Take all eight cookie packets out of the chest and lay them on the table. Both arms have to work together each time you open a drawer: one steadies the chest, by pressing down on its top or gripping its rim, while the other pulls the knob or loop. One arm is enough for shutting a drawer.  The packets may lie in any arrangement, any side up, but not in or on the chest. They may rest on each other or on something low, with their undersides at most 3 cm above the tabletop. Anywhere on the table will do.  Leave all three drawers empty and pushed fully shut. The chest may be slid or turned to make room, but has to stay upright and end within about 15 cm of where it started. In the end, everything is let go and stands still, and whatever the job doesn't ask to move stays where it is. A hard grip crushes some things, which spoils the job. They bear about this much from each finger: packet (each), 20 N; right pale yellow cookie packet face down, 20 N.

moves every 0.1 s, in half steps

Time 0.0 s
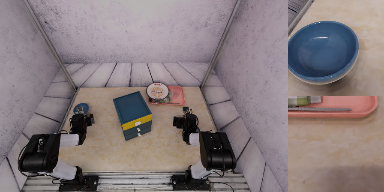C549 R565709380501552585600501498086 L394702380468542585595510531086

R487502486487490501500 L503522481478502501477
R474506470476478504500 L505544463460504503477
R465470470476468504500 L510530448445508505487
R460428478483460505500 L514500448441510506500
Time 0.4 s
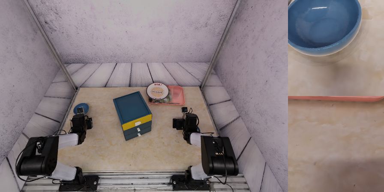C549 R563710377495560580600502504086 L394708375468554578595515528064

R462394488491458504500 L516466452441512506500
R463386486493456503500 L519456448440514507500
R461390482490456502500 L519456435432516510500
R460394478490454502500 L520456426428518510500
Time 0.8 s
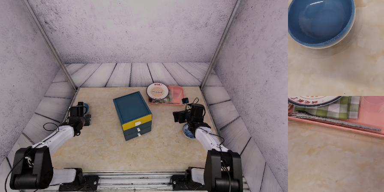C549 R559687378478558578597503524086 L397697372470572563595525516064

R456392476490454502500 L520448421424518512500
R456388474492452501500 L517438420424518512500
R442386473495444502500 L518434416419522514500
R430388474496436502500 L517436409413524516500
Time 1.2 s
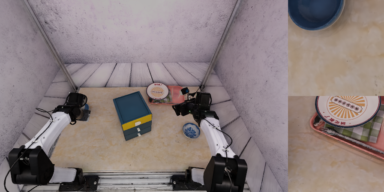C549 R553666379462558573589502545086 L400682368472586544595531499064

R409418477496426500500 L521428410414532523500
R392444478493418499500 L525416413415542526500
R375478474491414500500 L545408430434564534500
R369492470491412500500 L564402446449582538500
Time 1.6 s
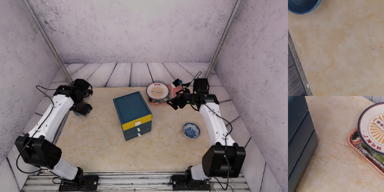C549 R538656380440559554568501574086 L409667364471592525587537466064

R371504465491414500500 L587418455477600536500
R375506463490416498500 L598430470497610534500
R381502463489420500500 L597454457506612533500
R390502463489422500500 L596456449512614532500
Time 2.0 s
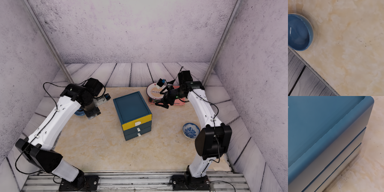C549 R518657380426563524533502594086 L428658359476589539548545425064

R404500466489432500500 L595466438509612535500
R417500466487438501500 L599474437504612540500
R429498472493448503500 L604488434499610546500
R434494479496454506500 L605498432495608553500
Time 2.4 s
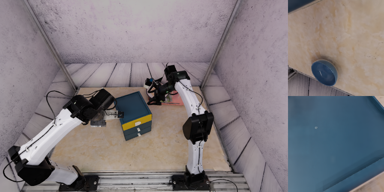C549 R505657382424565503504500600086 L447655348490585552489551414064

R428496486503462512500 L610508427493606558500
R421494493510466517500 L613516428489604564500
R429500488506472515500 L623524437489600564500
R442500486504478514500 L628530444488594562500
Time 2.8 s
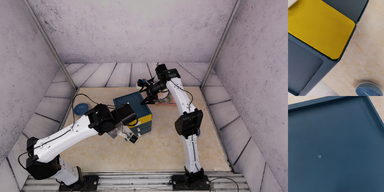C549 R493658382422562495489493599086 L470658336496586551432535435064

R465498489500486511500 L625550460490576557500
R482498488495492509500 L621566477492562552500
R490496491495494509500 L595574493495540544500
R493498494494496507500 L578570503496528535500
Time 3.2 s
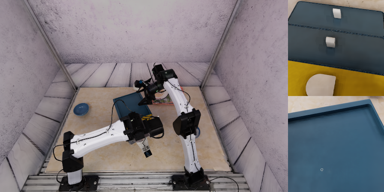C549 R490658381421561494485492599086 L492671332492587548410514459064

R493498494494496507500 L549546507500516524500
R494498492494496507500 L531526506501510517500
R495500493494496507500 L510508502500506511500
R497500493495496504500 L497498499501504508500
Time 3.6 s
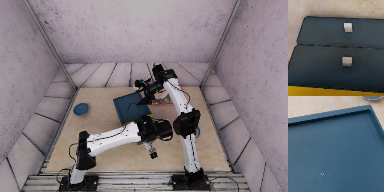C549 R489657381420559492484492598086 L499676333490587548407509464064

R499504494 L490496498501504508500
R501504497 L490496498501502508500
L490496498501502508500
L490496498501502508500
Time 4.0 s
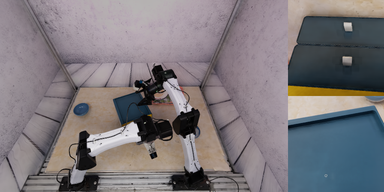C549 R489658380419558490483494598086 L499676333489587548407508464064

L490498498501502508500
L493500499501500506500
L493502499
L497502499
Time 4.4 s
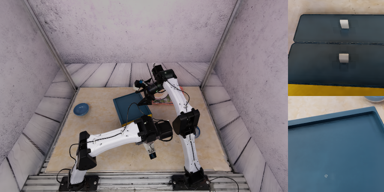C549 R489657380419558490483493598086 L498676333487586549407506465064

hold
hold
hold
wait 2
R500498504502502505500 L499506513
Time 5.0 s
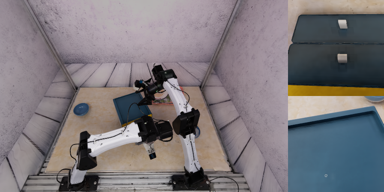C549 R489657380419558490483494598086 L498676333487586549406505465064

R499494507505502511500 L497512528
R508500499500506515500 L491520543498500501500
R518486486500508520500 L485526555497498503500
R524482474500508520500 L478530560496496506500
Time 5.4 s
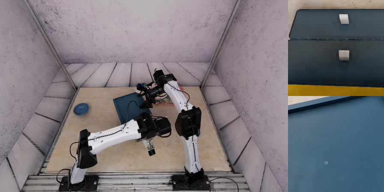C549 R492665380418555488486501599086 L496677338486586548407505464064

R522484475502508519500 L479532557496498506500
R514496476500506511500 L481534550494500507500
R507510477495504504500 L481530546494500507500
R501500487 L486524537495500504500
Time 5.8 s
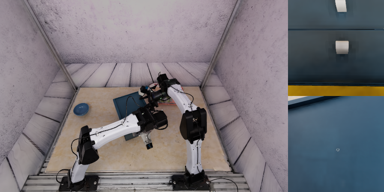C549 R494668377415551489489502599086 L493680346482586547408501462064

R499490487 L487518530
R501488488 L488514523
R502488486 L488512518496500502500
R502488486 L490512513
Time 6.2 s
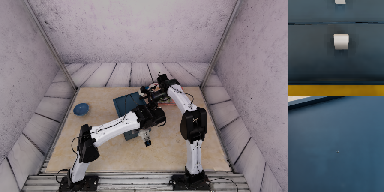C549 R494668377414551489489502599086 L492681350481586547408500462064

R502488486 L492510508
R501488488 L495508504
R501490493 L497508503
R500492496 L497508503
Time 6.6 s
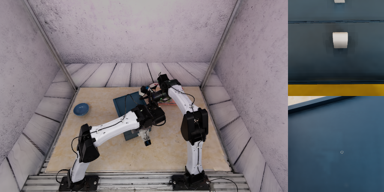C549 R494666376414550490490503599086 L491681350481586547408500462064

L497510503
L497508503
L496508502
L496504502
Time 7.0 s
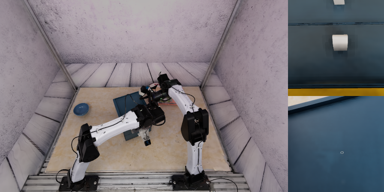C549 R495666376414551490490502599086 L491682350481587546408500462064

hold
hold
L497498503
L496498506
L495498509
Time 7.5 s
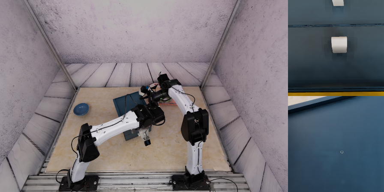C549 R495666376415551490490502599086 L491683351481587545408499462064

L494496511
L493496514
L492494517
L500500500500500500500
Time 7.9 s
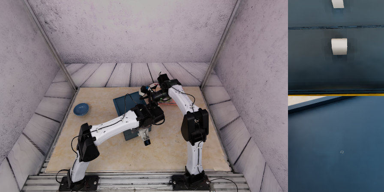C549 R495666376415551490490502599086 L491683351482588544407499462064

hold
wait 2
R500510500 L499500503500500500494
R500522500 L498500505500500500494
R502530499 L498500505500500500489
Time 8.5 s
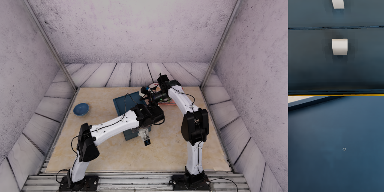C549 R495668376414551490490503599086 L491683351482588544407499462056

R503532501501500497500 L497500503500500500489
R505540502496502491500 L497498503501500502489
R507550501492502486500 L497498503501500502489
R512560501488504483500 L497498503503500501489
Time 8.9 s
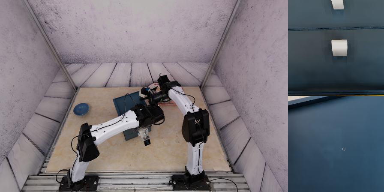C549 R495668376414550491489500599086 L491683351481588543407499462040

R516570502487504480500 L497498503503500501489
R518580501482506475500 L502498505502500499490
R520588500479506472500 L502498505502500499491
R522598499477506468500 L502498505502500499494
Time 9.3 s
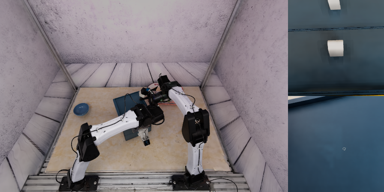C549 R495668376414550491489498599086 L490683350481588543407498463036

R526608499474508466500 L502498505504500498494
R528616499472508462500 L502496505504500498504
R530622498470510461500 L502498505
R530622498470510461500 L500498504
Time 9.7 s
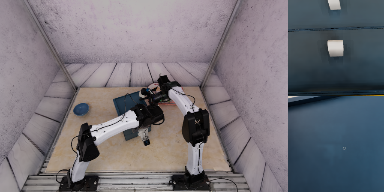C549 R495668376414551491488497599086 L490683350481588543407498463036

R530620498470510461500 L500498504
R530620498470510461500 L500498504
R529620496468510462500 L500498504
R530620498468510462500 L500498504
R529620496468510462500 L500498504
R529620496468510462500 L500498504
R529620496468510462500 L500498504
R529620496468510462500 L502498486503498501500
R529620496468510462500 L503498468501494502500
R529620496468510462500 L514498437502494504500
R529620496468510462500 L523498409502492504500
R529620496468510462500 L538498389504492500500
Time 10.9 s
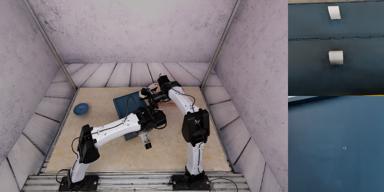C549 R495668376414551491488497599086 L493683344480588544407498462036

R529620496468510462500 L543500385504492498500
R529620496468510462500 L547500388504496494500
R529620496468510462500 L550500390503498488500
R529620496468510462500 L546500397502500486500
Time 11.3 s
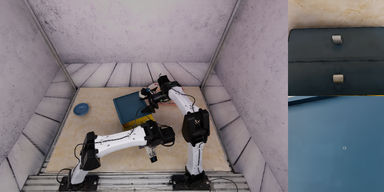C549 R495668376414551491488496599086 L499683329481586547407500463037

R529620496468510462500 L545502399501502487500
R529620496468512462500 L538502418499502487500
R530620498468512462500 L533502431497502488500
R530620498468512462500 L528500450497500488500
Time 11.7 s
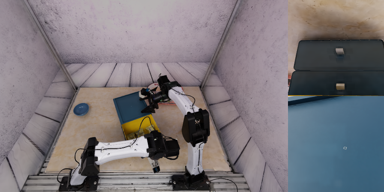C549 R495669376414551491488496599086 L502683320484585549406502466037

R528620499468510462500 L525500463495500489500
R530620498468510462500 L523500468495498489500
R530620498468510462500 L522500471495498489500
R530620498468510462500 L522502471495498489500
R530620498468510462500 L522500471495498489500
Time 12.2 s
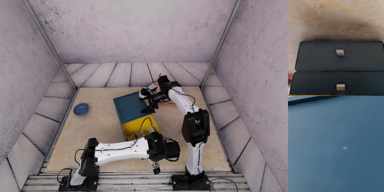C549 R495669376414551491488496599086 L503683319484585549406502466037

R530620498468510462500 L521500473495498489500
R530620498468510462500 L517500479496498491500
R530620498468510462500 L514500487496498491500
R530620498468510462500 L513500494496498491500
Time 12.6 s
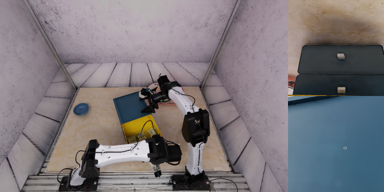C549 R495669376414551491488496599086 L504683316485586549406503466037

R530620498468510462500 L510500498497498493500
R530620498468510462500 L510500498497498493500
R530620498468510462500 L509500500499498492500
R530620498468510462500 L509500500499498492500
R530620498468510462500 L509500500499498494500
R530620498468510462500 L509500500499498494500
R530620498468510462500 L509500500499498494500
R530620498468510462500 L509500500499498494500
R530620498468510462500 L509500500499498494500
R530620498468510462500 L509500500499498494527
R530620498468510462500 L509500500499498494527
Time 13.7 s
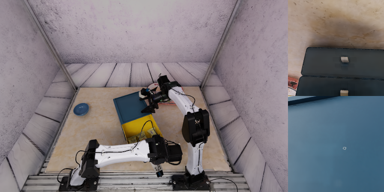C549 R495669376415551491488496599086 L507684316490587548407510464054

R530620498468512462500 L496498502499502503517
R530620498466512463500 L470496502501506517500
R530620498466510463500 L452496501501506526500
R530620498466510463500 L450496500501506528500
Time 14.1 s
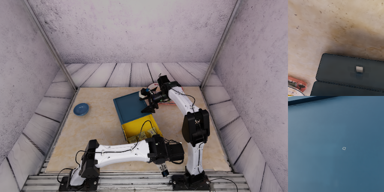C549 R495669376415551492488496599086 L512684316497588548409517463063

R530620498468512462500 L450496500501506528500
R530620498468510462500 L454496500500504524500
R530620498466510463500 L464484488498506514500
R530620498466510463500 L476472471495506504500
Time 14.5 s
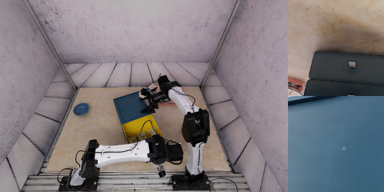C549 R495669376415551492488496599086 L508684315492588547407511465063

R530618498468510462500 L486446454489508490500
R530618498468512462500 L493424440480512478500
R530620498466510463500 L487386455463514462500
R530620498466510463500 L478360479451514449500
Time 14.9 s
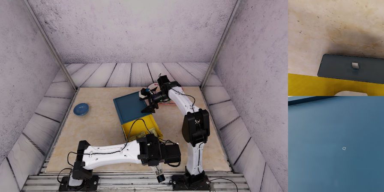C549 R495669376415551492488496599086 L508672309507592539407520470063

R530620498466512463500 L455376533446508452500
R530620498468510462500 L438406578445504461500
R530620498468510462500 L437450591455504472500
R530618498466510463500 L449478582464506477500
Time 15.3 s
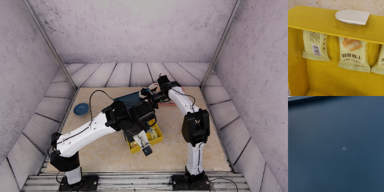C549 R495669376415551492488496599086 L496656326525594522414532459063

R530618498468510462500 L464490551475508483500
R530620498466510463500 L472492532485506487500
R530620498466510463500 L488494507491506489500
R530618498468512462500 L500498496492506492500
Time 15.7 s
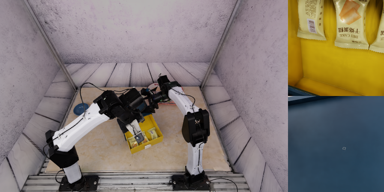C549 R495669376415551492488496599086 L490654333529594517416533458063

R530620498466510463500 L508500488492506492500
R530620498466510463500 L509500491493504494500
R530620498466512463500 L508500492493502494500
R529620496466510463500 L506500493493500494500
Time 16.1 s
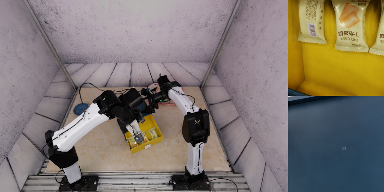C549 R495669376415551492488496599086 L490654333530594515415534459063

R530620498466510463500 L507500495494500496500
R530620498466512463500 L503502497
R530620498468510462500
R530620498466510463500
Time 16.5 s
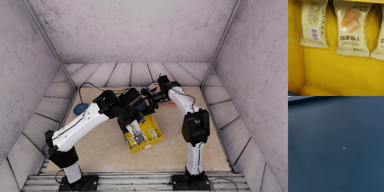C549 R495669376415551492488496599086 L491654332532594513415534459063

R530620498466510463500
R530620498466510463500
R530620498466510463500 L508520499495496504494
R530618498468510462500 L516536497492494508494
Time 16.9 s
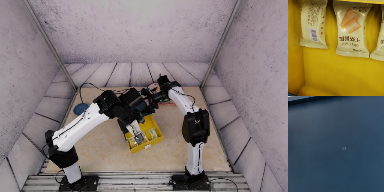C549 R495669376415551492488496599086 L491655332531594513416534458059

R530620498468510462500 L527564492488492516495
R529618496466510463500 L539588489482494523500
R530620498466512463500 L541608489480496529500
R530620498468510462500 L536614488481496530500
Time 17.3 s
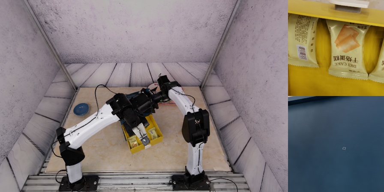C549 R495669376415551492488496599086 L496666331522597506414522454056

R530620498468510462500 L522602490482498528500
R530620498466512463500 L513590490485500526500
R530618498466510463500 L505576491488500523500
R529620496466510463500 L502568490489500520500
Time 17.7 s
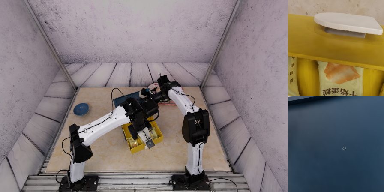C549 R495669376415551492488496599086 L498677331513599500413511452056

R529620496466510463500 L502556490490502517500
R530620498468510462500 L501548493492502517500
R530620498466512463500 L501546493492502517500
R530620498466512463500 L500544491491502515500
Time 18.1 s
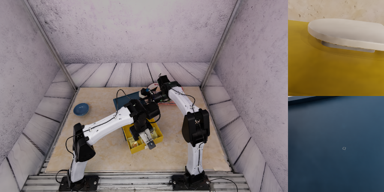C549 R495669376415551492488496599086 L498682331509600498413507451056

R530620498466510463500 L500540491493502514500
R530620498466510463500 L498538490493502514500
R530620498466510463500 L498534490493502514500
R530620498468510462500 L498532490495502513500
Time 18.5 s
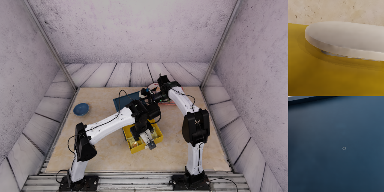C549 R495669376415551492488496599086 L498684331507600497413505451056

R530618498468512462500 L498530490494502511500
R529620496466510463500 L498526490496502511500
R530620498466510463500 L498524490496502511500
R530620498466510463500 L498524490496502511500
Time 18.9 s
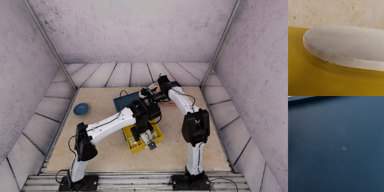C549 R495669376415551492488496599086 L499685330506600496413503452056

R530620498468510462500 L496522491496502511500
R530620498468510462500 L493514494497500508500
R530620498466512463500 L493506499
R530620498466512463500 L493506499
R530620498466510463500 L496502500499500503495
